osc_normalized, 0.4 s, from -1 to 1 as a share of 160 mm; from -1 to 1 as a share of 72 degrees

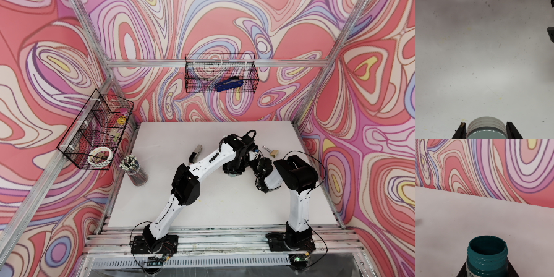R 447 -146 83, 91 40 -8, 40 -92 -2, 32. L 286 -62 112, 1 -6 -100, -13 -99 6, 34. Camera -124 67 892, 64 -1 -77, -1 -100 0

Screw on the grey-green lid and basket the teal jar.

[-0.282, 0.581, -0.009, -0.019, 0.013, 0.001, 1.00, 0.086, 0.640, 0.160, 0.022, 0.115, 0.545, 0.52]
